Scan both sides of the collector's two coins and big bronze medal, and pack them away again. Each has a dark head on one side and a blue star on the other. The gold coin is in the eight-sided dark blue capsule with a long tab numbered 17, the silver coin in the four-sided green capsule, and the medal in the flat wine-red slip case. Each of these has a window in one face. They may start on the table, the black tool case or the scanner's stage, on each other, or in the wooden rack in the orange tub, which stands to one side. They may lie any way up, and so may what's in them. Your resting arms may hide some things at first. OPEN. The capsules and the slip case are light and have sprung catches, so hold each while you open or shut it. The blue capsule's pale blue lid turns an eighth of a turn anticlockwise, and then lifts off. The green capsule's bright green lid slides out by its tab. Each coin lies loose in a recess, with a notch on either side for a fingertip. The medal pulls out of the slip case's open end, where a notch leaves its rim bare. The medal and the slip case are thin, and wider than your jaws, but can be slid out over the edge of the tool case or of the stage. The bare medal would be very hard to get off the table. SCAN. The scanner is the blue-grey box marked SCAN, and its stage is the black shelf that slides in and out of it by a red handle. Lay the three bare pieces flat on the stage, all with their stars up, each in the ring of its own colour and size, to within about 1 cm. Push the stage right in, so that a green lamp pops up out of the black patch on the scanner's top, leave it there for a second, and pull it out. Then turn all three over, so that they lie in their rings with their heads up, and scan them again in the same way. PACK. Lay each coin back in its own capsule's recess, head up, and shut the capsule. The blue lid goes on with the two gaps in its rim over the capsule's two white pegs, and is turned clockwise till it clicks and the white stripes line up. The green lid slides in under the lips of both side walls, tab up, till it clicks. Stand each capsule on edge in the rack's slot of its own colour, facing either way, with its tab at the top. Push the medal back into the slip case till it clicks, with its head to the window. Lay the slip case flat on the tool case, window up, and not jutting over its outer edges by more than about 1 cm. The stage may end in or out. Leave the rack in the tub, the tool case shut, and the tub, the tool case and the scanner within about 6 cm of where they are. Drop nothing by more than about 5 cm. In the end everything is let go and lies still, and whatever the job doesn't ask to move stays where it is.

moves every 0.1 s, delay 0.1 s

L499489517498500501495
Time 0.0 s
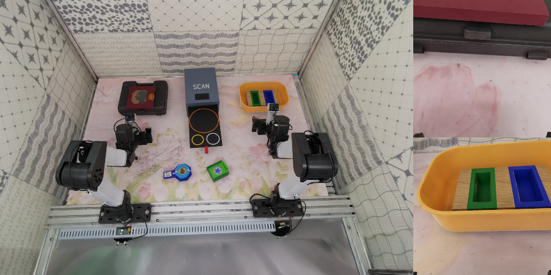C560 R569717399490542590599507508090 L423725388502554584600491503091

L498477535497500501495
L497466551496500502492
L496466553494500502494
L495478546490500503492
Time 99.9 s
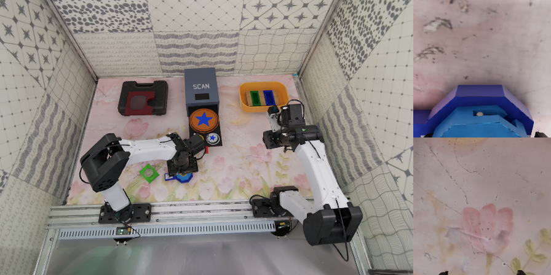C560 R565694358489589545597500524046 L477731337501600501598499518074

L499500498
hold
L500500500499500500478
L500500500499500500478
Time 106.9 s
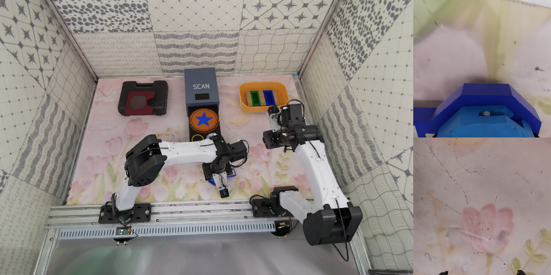C560 R565694358489589545597500524046 L512726330500600502403501477063

L503506498
L503506498
L502505498
L502503498
L502500498
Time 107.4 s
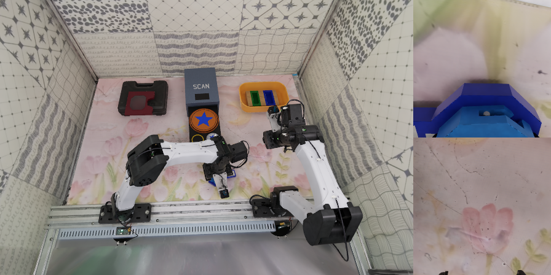C560 R565694358489589545597500524046 L512728330499600501402500478063

L502499499
L501500499
hold
hold
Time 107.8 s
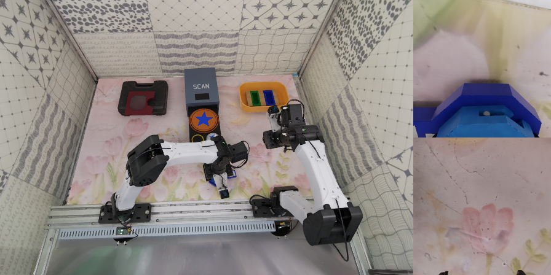C560 R565694358489589545597500524046 L512728330500600501402500479063

hold
hold
R500504493503493502500
R500507485505486504500
R499511478506479506500
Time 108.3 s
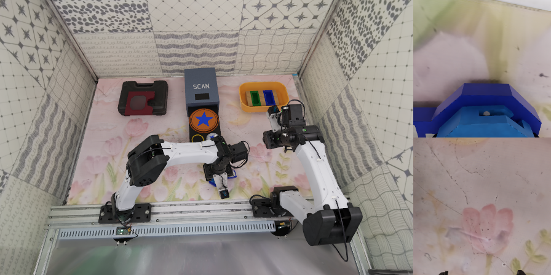C560 R566694357487587547597500526046 L512728330500600501402500479063

R494512475507474507500
R489513475506470508500
R486515473506467509500
R482515473506466509500
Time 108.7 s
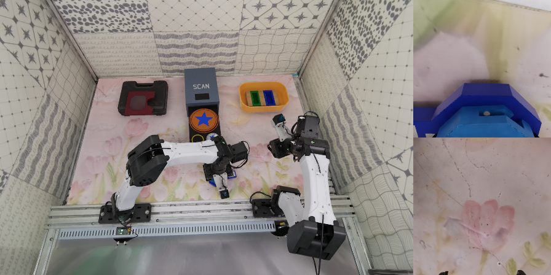C560 R570697351474583550591503542046 L512728330500600501402500479062

R479515473507465510500
R474515474508465511505
R472515475508466512505
R468517477508467513500
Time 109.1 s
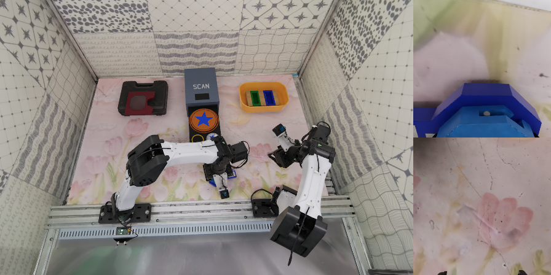C560 R567703345455578544573505568050 L512728330500600501402500479062

R466516479509468513500
R463517481510469513500
R462516483510470514500
R460518486510472514500
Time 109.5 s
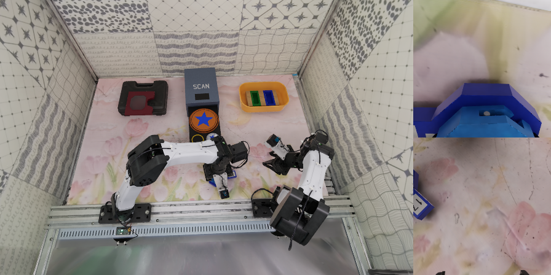C560 R561709341439572533554506584050 L512728330500600501402500479062

R459518489510473514500
R460518492510475513500
R462517494511477513500
R464518495510478513500
